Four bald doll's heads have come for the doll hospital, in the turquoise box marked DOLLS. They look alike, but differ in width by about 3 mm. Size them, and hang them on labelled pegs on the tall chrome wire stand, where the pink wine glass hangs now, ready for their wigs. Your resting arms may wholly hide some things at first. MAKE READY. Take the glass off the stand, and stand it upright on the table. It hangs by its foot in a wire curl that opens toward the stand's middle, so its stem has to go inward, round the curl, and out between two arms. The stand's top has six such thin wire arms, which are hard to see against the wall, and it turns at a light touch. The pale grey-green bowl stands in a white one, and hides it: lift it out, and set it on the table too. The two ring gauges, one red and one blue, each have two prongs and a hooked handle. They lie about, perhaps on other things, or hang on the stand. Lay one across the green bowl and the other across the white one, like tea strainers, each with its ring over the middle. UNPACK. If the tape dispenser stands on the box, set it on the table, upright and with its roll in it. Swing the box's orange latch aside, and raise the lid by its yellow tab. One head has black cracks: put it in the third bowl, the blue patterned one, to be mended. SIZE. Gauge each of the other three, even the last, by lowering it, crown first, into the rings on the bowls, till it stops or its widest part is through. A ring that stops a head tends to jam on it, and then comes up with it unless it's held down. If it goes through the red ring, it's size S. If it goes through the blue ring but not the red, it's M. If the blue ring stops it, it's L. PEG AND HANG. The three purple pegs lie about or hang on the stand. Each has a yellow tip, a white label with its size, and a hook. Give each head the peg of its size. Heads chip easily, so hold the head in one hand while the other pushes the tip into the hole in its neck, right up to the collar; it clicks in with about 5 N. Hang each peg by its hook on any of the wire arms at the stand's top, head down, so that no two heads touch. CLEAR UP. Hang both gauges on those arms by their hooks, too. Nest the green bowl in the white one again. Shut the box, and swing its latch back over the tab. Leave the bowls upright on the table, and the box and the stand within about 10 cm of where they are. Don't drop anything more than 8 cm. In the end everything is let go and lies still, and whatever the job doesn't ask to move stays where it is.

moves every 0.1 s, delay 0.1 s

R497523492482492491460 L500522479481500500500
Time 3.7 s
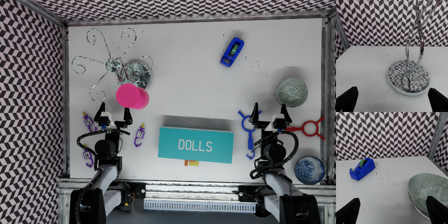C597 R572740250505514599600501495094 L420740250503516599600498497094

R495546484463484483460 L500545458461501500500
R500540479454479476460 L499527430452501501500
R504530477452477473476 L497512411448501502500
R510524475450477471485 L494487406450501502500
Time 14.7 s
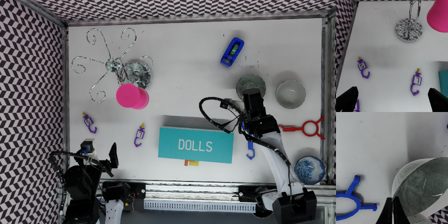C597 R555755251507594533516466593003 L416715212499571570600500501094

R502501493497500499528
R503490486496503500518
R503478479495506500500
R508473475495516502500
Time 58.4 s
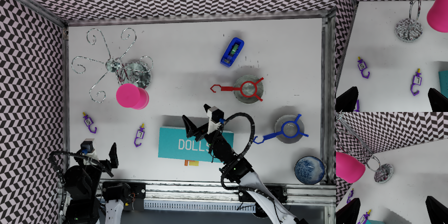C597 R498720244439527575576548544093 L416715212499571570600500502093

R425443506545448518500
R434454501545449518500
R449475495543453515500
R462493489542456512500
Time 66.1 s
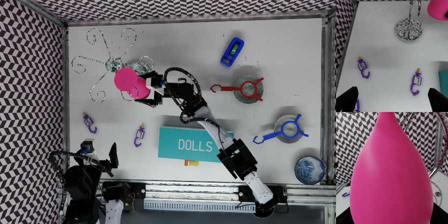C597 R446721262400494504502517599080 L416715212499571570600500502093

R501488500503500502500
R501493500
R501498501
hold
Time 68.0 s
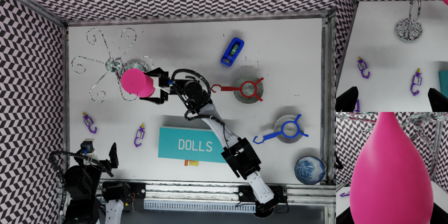C597 R452715264401486501501505600080 L416715212499571570600500502093

R516513491503499505500
R520511488503499504500
R523509485502499503500
R525504483502499503500
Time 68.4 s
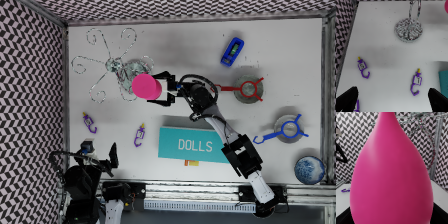C597 R458721261401483501500503600080 L416715212499571570600500502093

R526495482503499504500
R523494485502500503500
R520499488500501501500
R512501493
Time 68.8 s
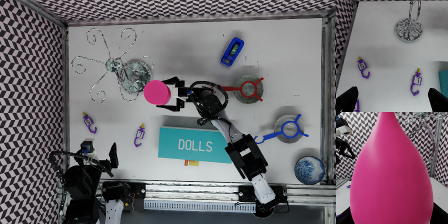C597 R466723257402482501500503600080 L416715212499571570600500502093

R506502496
R501500499
hold
hold
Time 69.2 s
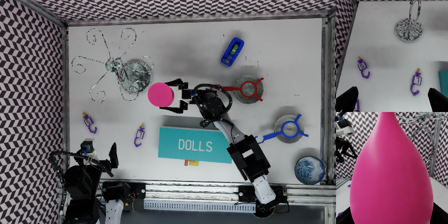C597 R468723256402481501501502600080 L416715212499571570600500502093

hold
R508513495498499496500
R516525490499499492500
R534537493497502479500
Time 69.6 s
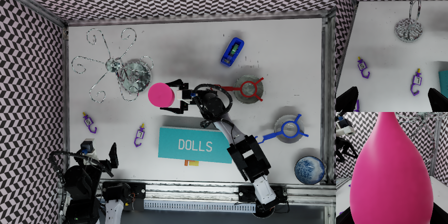C597 R470724255401483501500504600080 L416715212499571570600500502093

R547541500497505468500
R568530502498508456500
R583522499500509448500
R594522497500510441500
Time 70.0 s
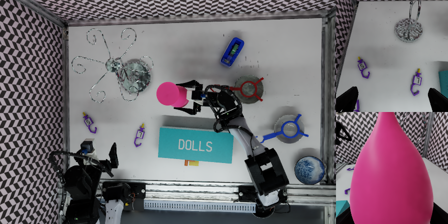C597 R484728256401507509510503599080 L416715212499571570600500502093

R608524497499512434500
R623517501500514427500
R637506504501515423500
R646498503502515419500
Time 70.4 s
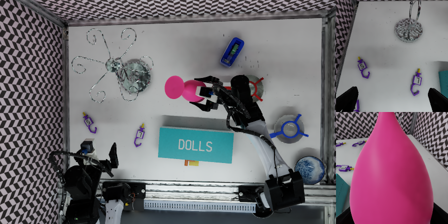C597 R502729262412541523523494597080 L416715212499571570600500502093

R648496499500515418500
R643499495497515420500
R630505492494515426500
R611510493492515434500
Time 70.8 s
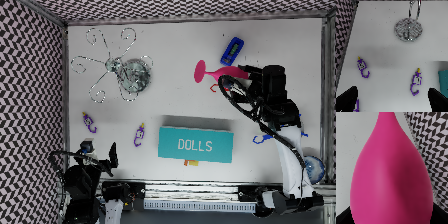C597 R541719272462580547531463588080 L416715212499571570600500502093

R601507501494515439500
R598501512497516442500
R597499518499517443500
R596501515497517444500
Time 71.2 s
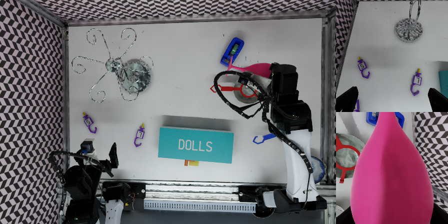C597 R569716274518584551520446582080 L416715212499571570600500502093

R593498513496517444500
R584502502486514445500
R576510492476513446500
R564516482467511450500
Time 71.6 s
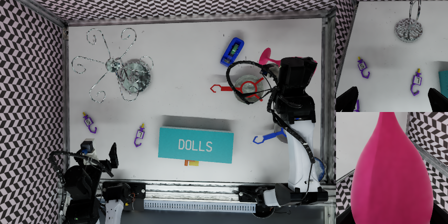C597 R595713277563564544504441581080 L416715212499571570600500502093

R556518475461510452500
R548517473460510456500
R542515473460510459500
R534523478466508467500
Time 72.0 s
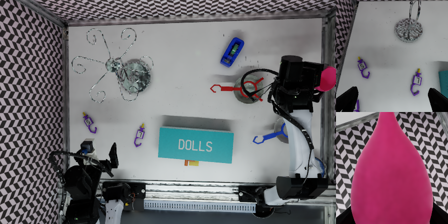C597 R612717270589541522492468594080 L416715212499571570600500502093

R527531482471507474500
R516535488478505484500
R508534493484503491500
R503526497488502495500
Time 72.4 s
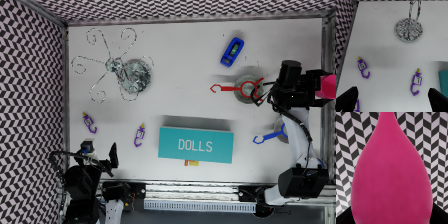C597 R619724264596525510492491599080 L416715212499571570600500502093

R502520497489502496500
R502516497490502496500
R502514497490502496500
R502514497490502496500
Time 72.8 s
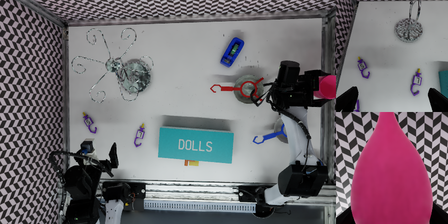C597 R620727264596525510492492599080 L416715212499571570600500502093

R502514497490502496500
R502512497491501496500
R501506497493501497500
R501500497496501498500
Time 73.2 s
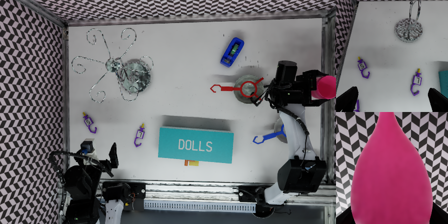C597 R620730264597523507493498600080 L416715212499571570600500502093

hold
hold
hold
R500499501
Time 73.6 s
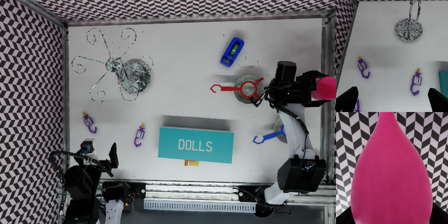C597 R620730263598521506493501600080 L416715212499571570600500502093

R500499502
R500499502
hold
hold
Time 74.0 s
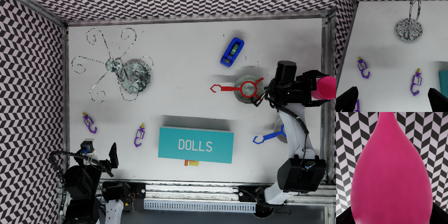C597 R620730263598521506494501600080 L416715212499571570600500502093

hold
hold
R500503501502500500490 L501506493499490499460
R500505501 L503512485498480499460
R500507501 L525518479499480498460
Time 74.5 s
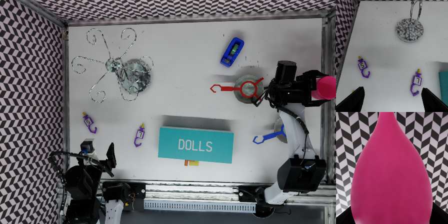C597 R620730263598521506494501600080 L417716211497571570600500504065

R500510500 L538521475501480497460
R500509499500500500490 L553523474501485496460
R500507498 L557523475502486496473
R500506497499499501515 L560525476501487496491
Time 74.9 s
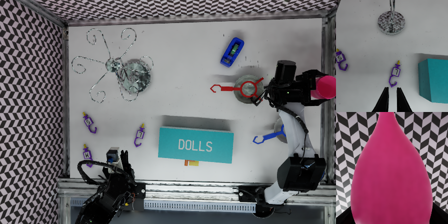C597 R620731264598521506494501600080 L440721203503572570600496499005

R500506497499500501515 L564526476500489496500
R499508494498500501511 L565524475500491496500
R499509491497500502500 L569520474500493495500
R492503488496501505500 L570518474500495495500
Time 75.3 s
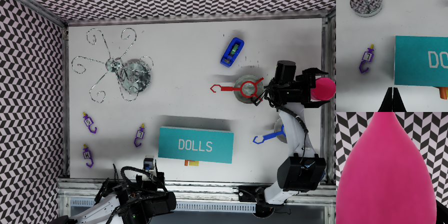C597 R620732264598521506494500600093 L465733193503576565600499497000

R485496486494501508500 L571518473500497496500
R479487489496501510500 L562517477500498499500
R476484492497500511500 L553516480501499501500
R471487492496499509500 L537511486501499502500
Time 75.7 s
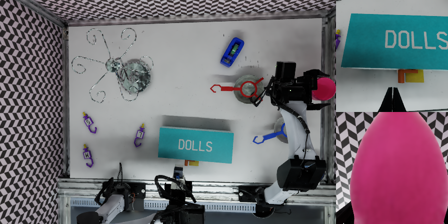C597 R619727261597525503497500600093 L490740183506577563600497495000

R471490491494499508500 L525508490501500503500
R470493490496501508500 L509504496501500504500
R469495490498502509500 L500501499502500504500
R469501483507507517500 L495501500502500505500
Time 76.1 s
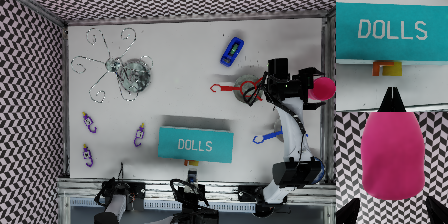C597 R611721262595530504496498600093 L500742180507578563600496494000

R468508475515512525500 L494501500502500505500
R468511470524517533500 L494501501502500505500
R467511469531521538500 L494501501502500505500
R466501467536522541500 L494500502502500504500
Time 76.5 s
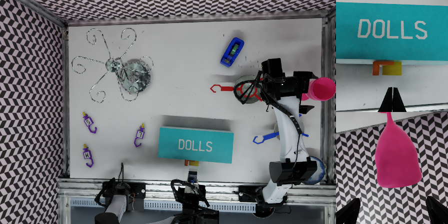C597 R603724257586551500512479597093 L500743180506578563600497494000

R465494465538522542500 L495499502502500503500
R465492466538522542500 L496499502
R465495471538521543500 L498499501
R467498474537522543500
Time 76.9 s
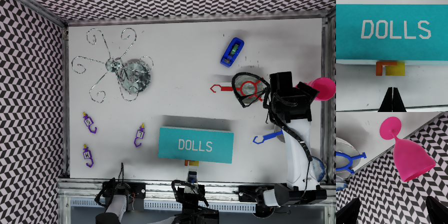C597 R595720246564577508542457580093 L498743180504577564600500494000

R467498475537521543500
R465495477537521543500
R464492478538520544500
R465489479538519544500
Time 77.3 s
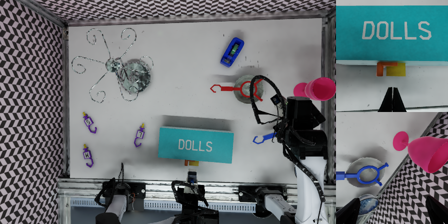C597 R591719235540589521570455555093 L498743180504577564600500494000

R465488480538519544500
R466487480538518543500
R466486480537518542500
R470487481534516537500
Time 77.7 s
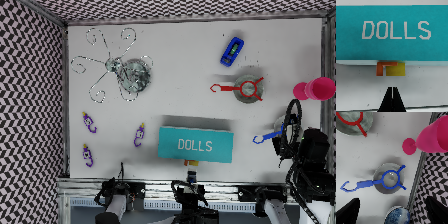C597 R585718223516588544593472523093 L498743180504577564600500494000

R473487483531513533500
R480491487524509524500
R486494490517505516500
R489494498512501510500
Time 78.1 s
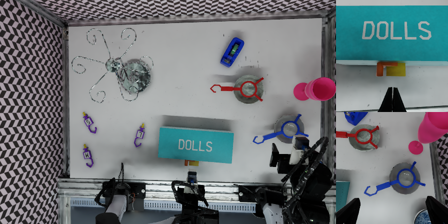C597 R581717213505577564600493501093 L498743180504577564600500494000

R491494504509498507500
R491495507507497505500
R491494507506497505500
R491494507506496504500
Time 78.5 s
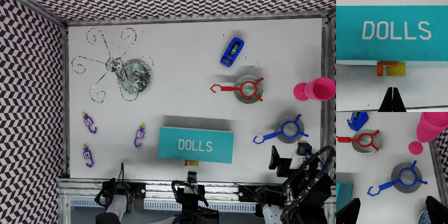C597 R581717212504574567600496498093 L498743180504577564600500494000

R491494507506496504500
R492495506505496503500
R494496504504498502500
R496497502502499501500
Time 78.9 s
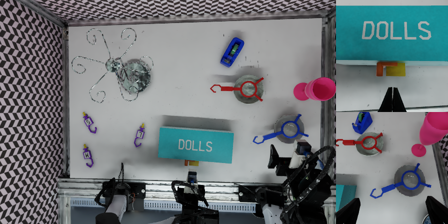C597 R580716213501573569600499500093 L498743180504577564600500494000

R499499501
hold
hold
hold
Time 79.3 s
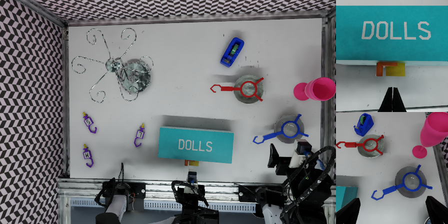C597 R579716214500572570600500500093 L498743180504577564600500494000

L505507505500501499500
L510515509500503497500
L508522514500503498500
L503527518
L500523517500501500500
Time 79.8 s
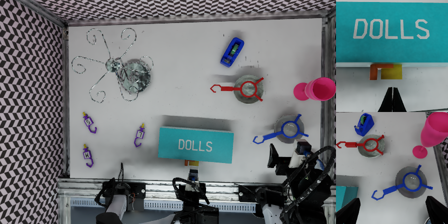C597 R579716214500572570600500500093 L500747182507576564600497493000

L498520514499500501500
L492512508
L485508505499500502500
L480504503
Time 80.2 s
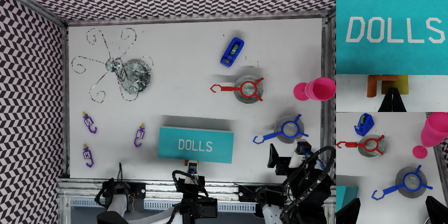C597 R579716214500572570600500500093 L499752186505576565600498494000

L480499503
L478500503
L479501503498500500500
L480503502
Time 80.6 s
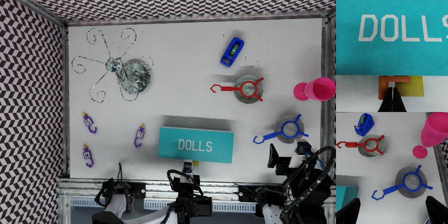C597 R579716214500572570600500500093 L493753187505576565600498494000

L480506502498500500500
L478508502
L477510502498500502500
L483507501
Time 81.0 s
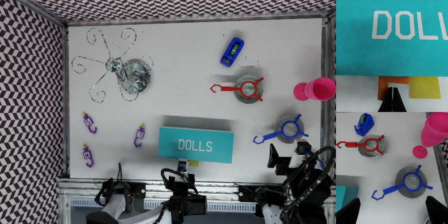C597 R579716214500572570600500500093 L489755187505576565600498494000

L489503501
L493500501
L493500500
L493500500
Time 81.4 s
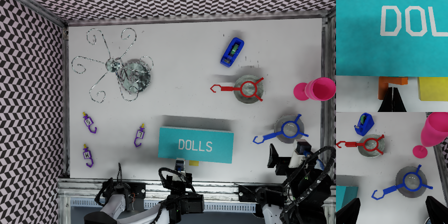C597 R579716214500572570600500500093 L487756187505576565600499494000

L493500500
L494500501
L495500501
L496500501
